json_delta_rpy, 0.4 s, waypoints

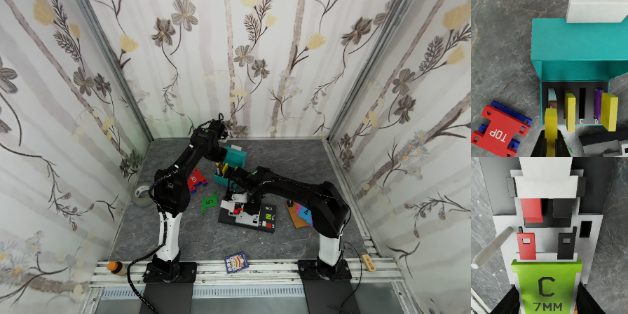R 236 -28 95, -1 1 -100, 98 -22 -1, 54. L 459 124 166, 28 -14 -95, -40 -92 2, 10. Camera -130 52 908, 63 -1 -78, -2 -100 0

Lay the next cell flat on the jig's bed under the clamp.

{"right": {"rotation": {"roll": 0.0, "pitch": 0.0, "yaw": -0.1}, "grip": 0.50}, "left": {"position": {"x": -3.2, "y": 1.2, "z": 4.3}, "rotation": {"roll": -0.9, "pitch": -1.5, "yaw": 0.5}, "grip": 0.03}}
